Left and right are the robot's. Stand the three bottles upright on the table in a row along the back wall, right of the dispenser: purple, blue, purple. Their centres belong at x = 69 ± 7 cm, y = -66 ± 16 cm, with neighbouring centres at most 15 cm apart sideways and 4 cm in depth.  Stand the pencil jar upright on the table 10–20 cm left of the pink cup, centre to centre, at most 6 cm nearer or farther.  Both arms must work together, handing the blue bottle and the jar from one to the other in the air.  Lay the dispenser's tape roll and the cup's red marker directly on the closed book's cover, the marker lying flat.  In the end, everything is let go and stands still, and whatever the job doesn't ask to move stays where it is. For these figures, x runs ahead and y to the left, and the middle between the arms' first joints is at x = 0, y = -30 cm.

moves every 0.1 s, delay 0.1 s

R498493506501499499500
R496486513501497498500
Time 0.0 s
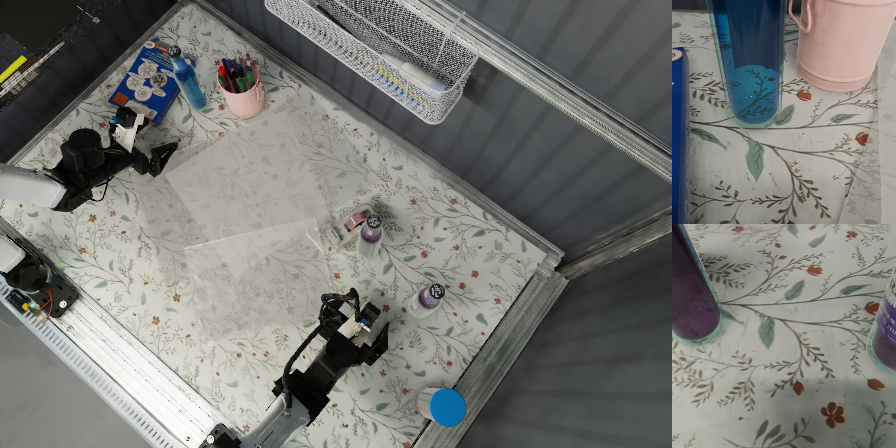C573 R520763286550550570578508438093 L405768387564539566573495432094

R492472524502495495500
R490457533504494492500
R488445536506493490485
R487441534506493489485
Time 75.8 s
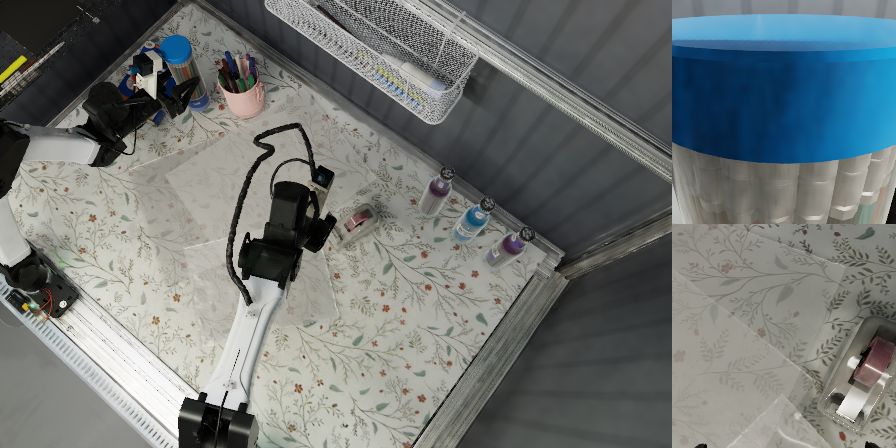C573 R493736332525577559586510450060 L425744415572506569569501428058

R520525488488515500491 L494487540502493497490
R522525487488516500491 L502485540502497498490
R526527487487518500495 L509483547503500497490
R523525486488515500500 L505484536502500497490
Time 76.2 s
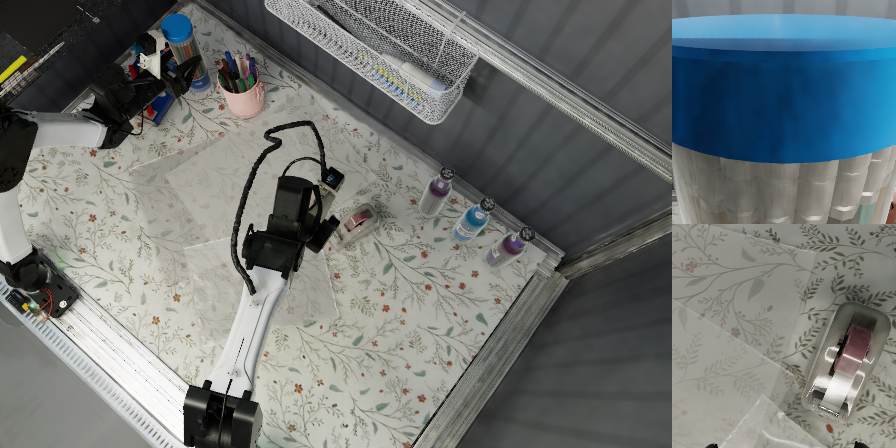C573 R497739332531580551579508440052 L426743428568505573573501432058

R525532487488514500493 L508487534501503498490
R527537489488514500493 L513490534501506498490
R529541492488515500500 L518489538501507498490
R526543495489512500500 L511502529501506498490
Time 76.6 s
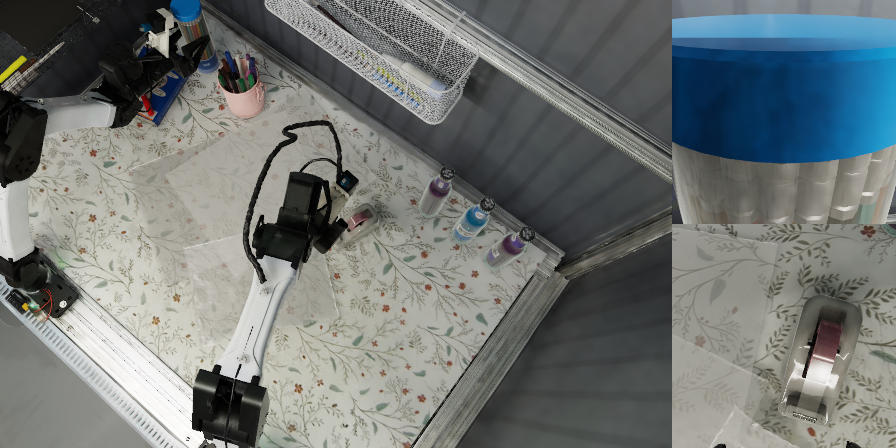C573 R503745331535584542572505430046 L430741439571504571571501429058

R522541495491508499500 L505512518500504498490
R516531495493505499500 L500512510
R513520495495504498500 L498510507
R510516495496504498500 L497500506504500496490
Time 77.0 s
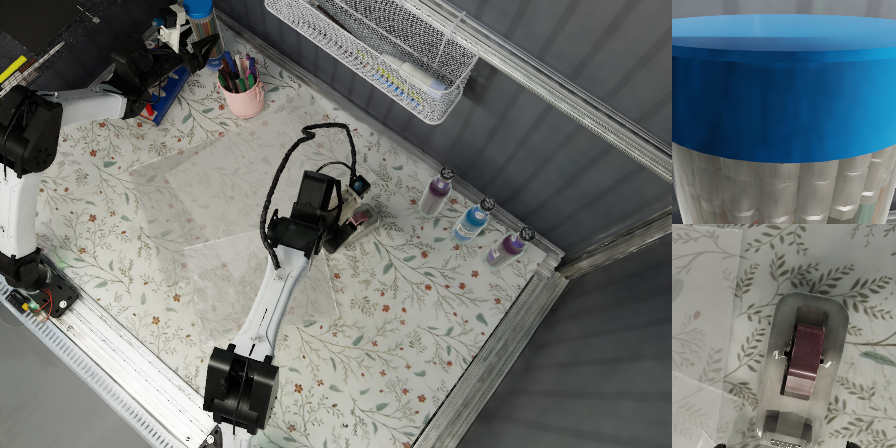C573 R508753331536586536567502426045 L433750443574508567567500426058

R509515495496503498500 L496492507506499495490
R509515494495503498500 L496487507507499495490
R508516493495503498500 L495488507506499495490
R507515493495503499500 L495491507505499495490
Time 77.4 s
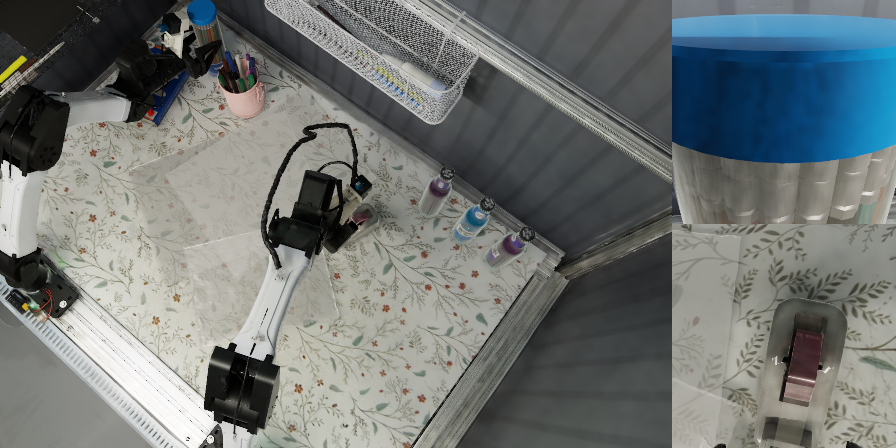C573 R509753332537586536567502425045 L434754443574508566567500425058

R505512494496502499500 L495493507505499496490
R502507496 L495496507504499496490
R500504496 L494499507503498497490
R499503498 L494500507503498497490
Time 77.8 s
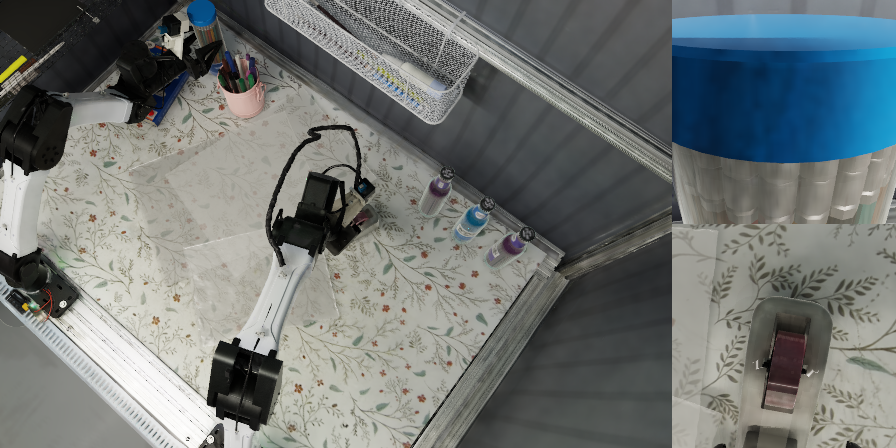C573 R510756331539586532565499424045 L434754443575505566566500425058

R498502498 L494500507502498497490
L494500506501498498490
L494500506
L494500506
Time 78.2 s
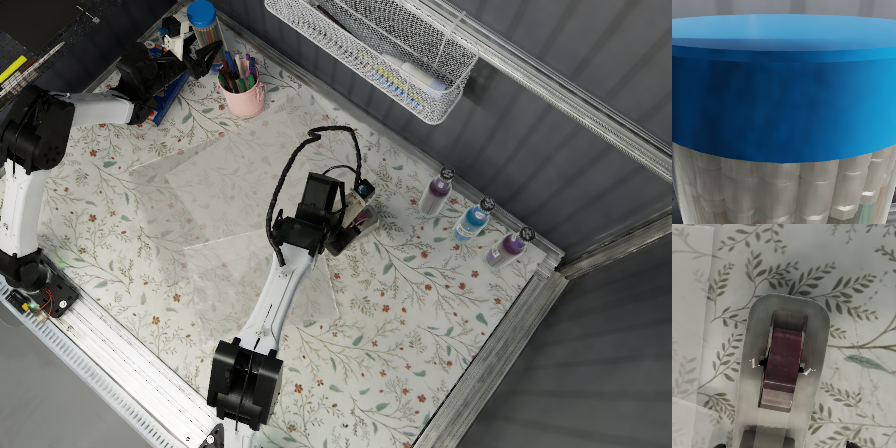C573 R510756330540586532565498424045 L434754443575503566566501425058

L494500506
L494500506
L494500506
L495500506
L496500505
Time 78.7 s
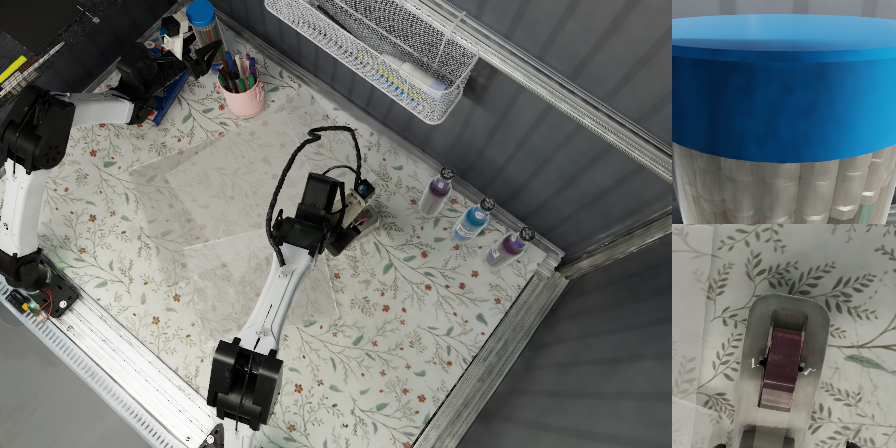C573 R510757330540586532565498424045 L433754444575503567567501425058

L497500503
hold
hold
hold
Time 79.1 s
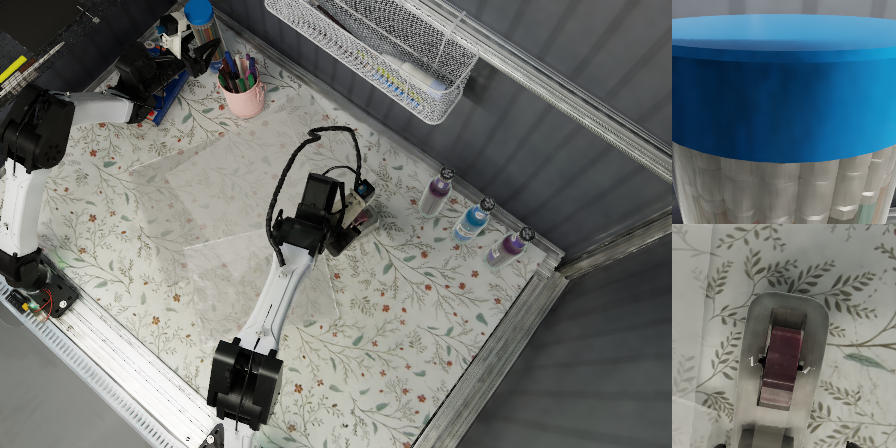C573 R510757330539586531565498424045 L433754445574502567567500426058

hold
R501502502500503500500 L500500500500500500528
R502504504500506500500 L500500500500500500528
R505510508500511500500 L500500500500500500525
R508513512501515499500 L500505499
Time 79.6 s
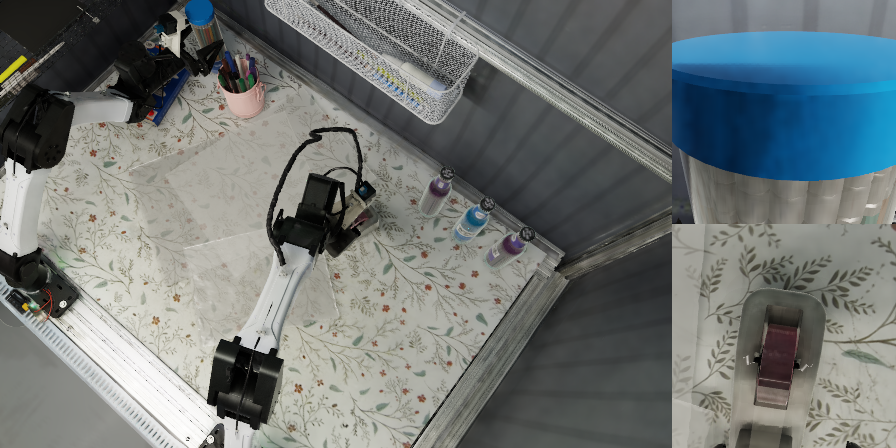C573 R511758330540587529562498422045 L432752445574500567567501426084

R510515514501514499500 L494503491
R510516513501511499500 L486498483
R511512511502507499495 L478494472498501502500
R511509509502504498495 L473478466
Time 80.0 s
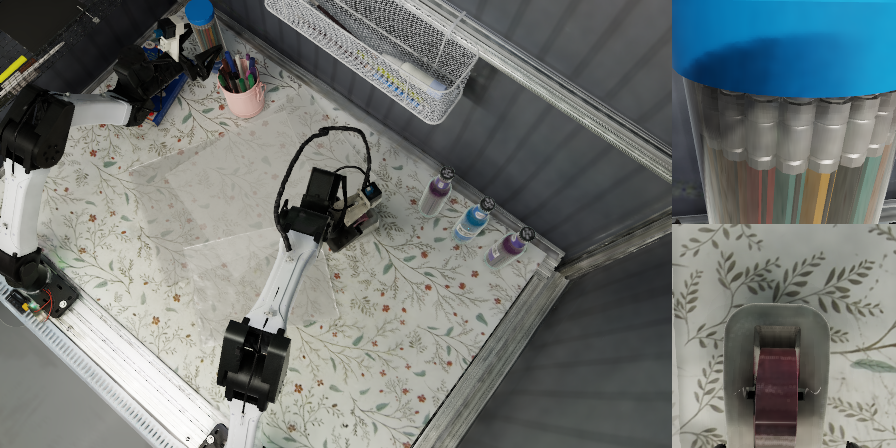C573 R513765332542588523553497415044 L430757443574504568568500426085

R510505509502503498500 L477463469504503499500
R508500510503502497500 L485467465506508499500
R507496510503501497500 L491481459504512502500
R506494508504501497500 L494498452502515505500
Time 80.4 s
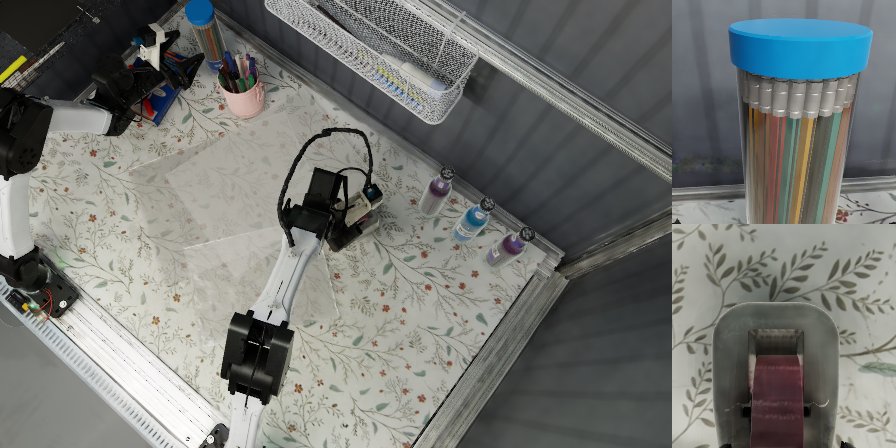C573 R514769333542588521551496414041 L422752434574505567567499426085

R506493508504501498500 L497506449501517507500
R506493508503501498500 L499504449503519507500
R506494507503501498500 L499503448503519506500
R505495506503501498500 L501497461504515504500
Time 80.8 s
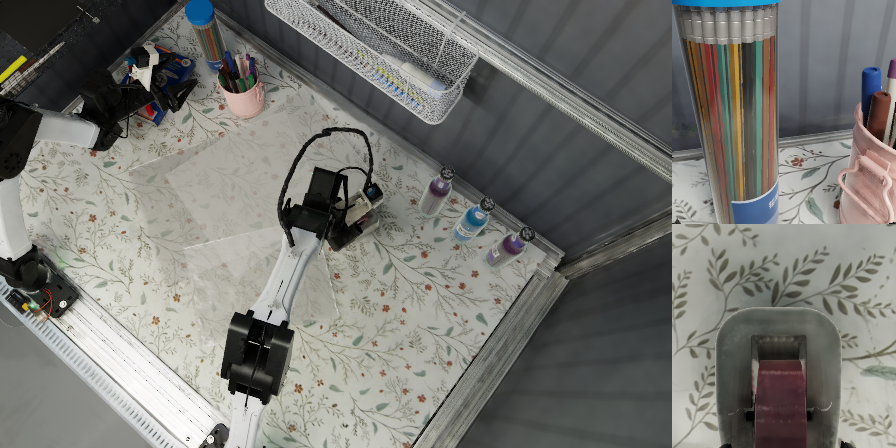C573 R514768334543588522551497414041 L419757421581511557557500418085

R504498503 L502497459504516505500
R503499501 L502498456504518506500
L501501451502519507500
R501500500500500500460 L504500448501520508500
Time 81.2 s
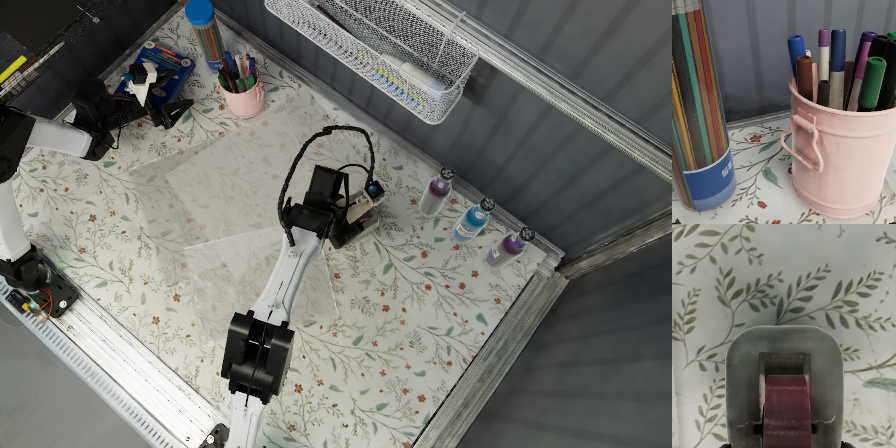C573 R515767335544586524550498414041 L419759410588514546546503411085

R500500501500500500460 L507502445500522510500
R499501501500500500482 L507503450499520509500
R499500500500500500484 L511502448498521510500
R499500500500500500484 L514503444497522511500
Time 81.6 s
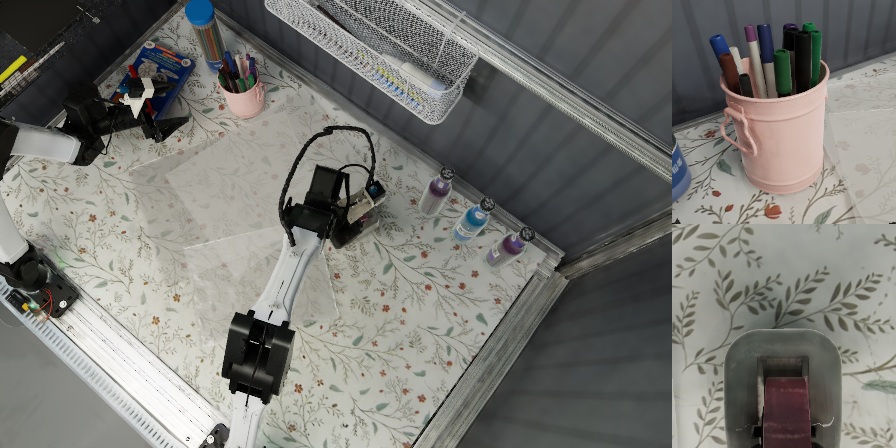C573 R516767335544586524550498413016 L419757399592519533532508406085

R499500500500500500484 L514504448496520510500
L516501446495521511500
L516500446494522513500
L514500452495520511500
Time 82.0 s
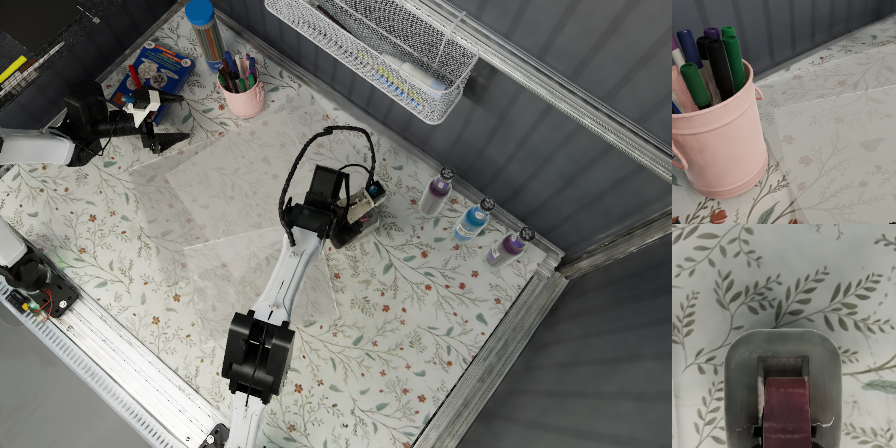C573 R516767335544586524550498413016 L423756388594528518516509402085

R500493500 L517491453496521510500
R500485500 L517490451495521511500
R500483500 L515492454495519511500
R500477500 L517487452495520511500
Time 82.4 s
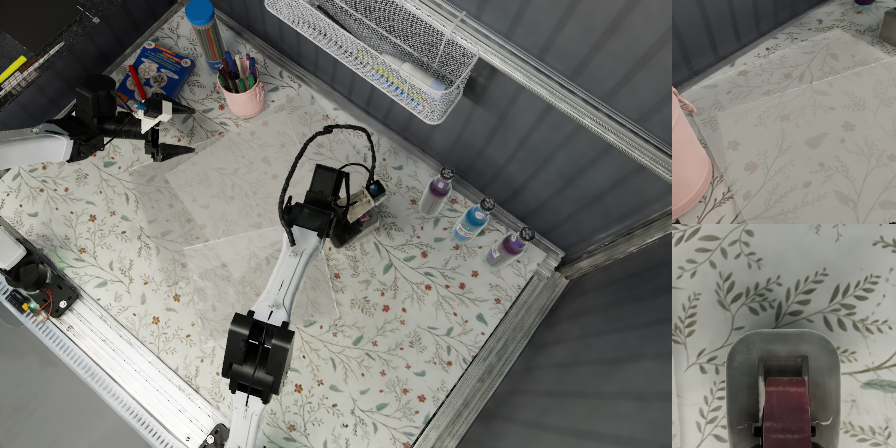C573 R516766335544586524550498413016 L430753378593537502499509400085

R499474498 L516487451494521512500
R498476496 L514488454494519511500
R498478495 L514486451494520511495
R497481494 L512488449492521512495
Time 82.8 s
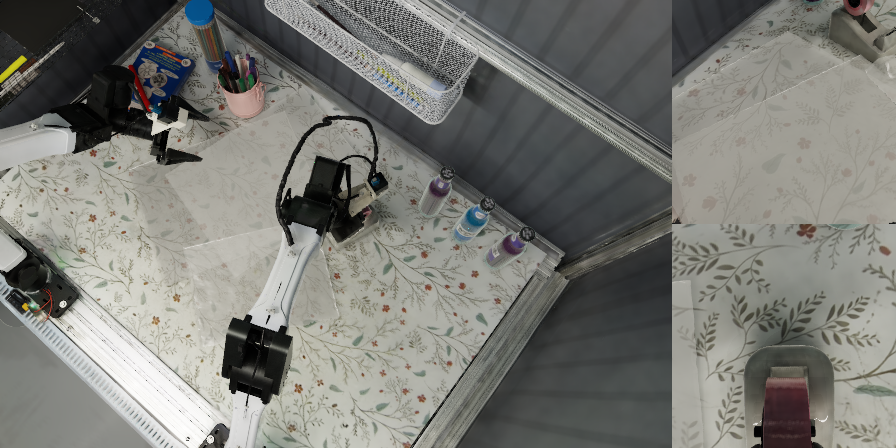C573 R516758336546585525549499413016 L437748369589545488483508402084

R497485493497499501490 L511489453493519511500
R497491494497499501490 L512490451492520512500
R497496494497499501490 L511497449490520515500
R497499494497499501490 L509501452490519515500
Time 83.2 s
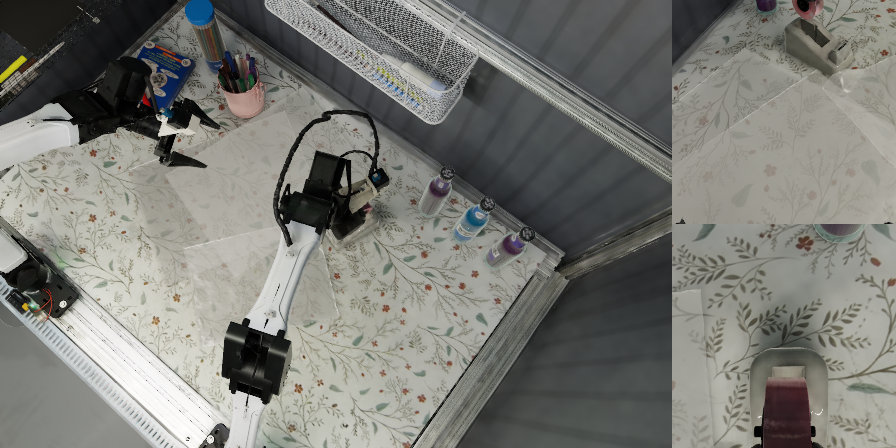C573 R516754336546585525549499413016 L444739360582551476467508406081

R498499495 L509506453491516513500
R498499496 L507513457491513512500
R498499497 L508516461491510511500
R498499498 L508515468493508509500
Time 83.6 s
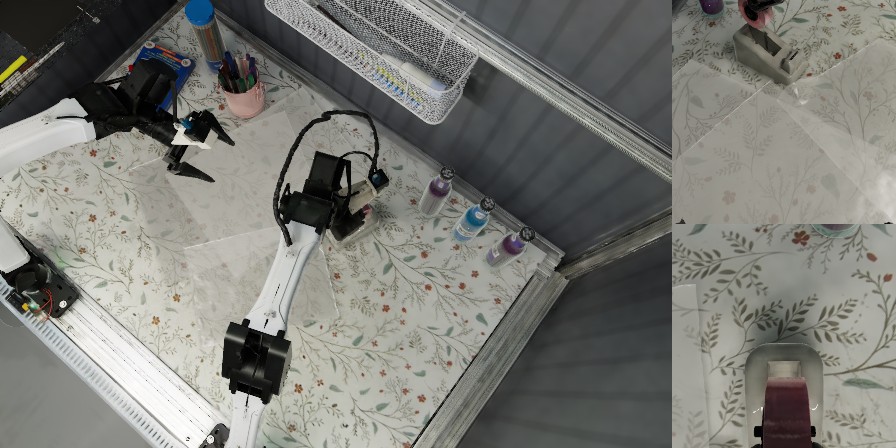C573 R516754335545586524549498413016 L450738351574556463454501411081

R499498498 L505511474494507507500
R500498499 L504510479495505506500
R500498500 L503510481495504505500
R499498501 L502511482496503505500
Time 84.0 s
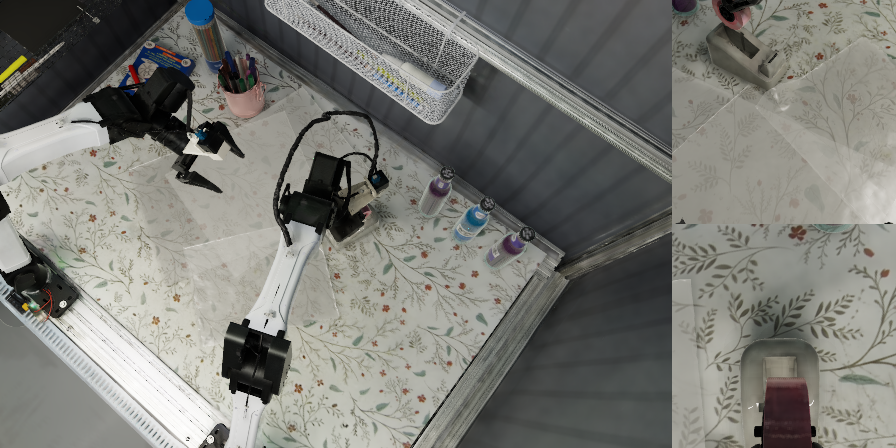C573 R516754335545586523549497413016 L453740346570558459450499413081

R499498501 L502511482496502504500
L503511484496502504500
L503513484495502504500
L501514485495502504500
